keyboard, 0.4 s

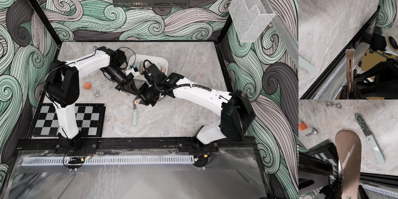R -43 697 364, -60 80 6, 67 54 -51, 23. L -59 695 404, 69 53 -49, 58 -82 -6, 7. Camera 847, 1 88 47, 100 -1 0

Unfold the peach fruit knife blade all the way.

R> x23 L> d3 f2 s2 e1 x1
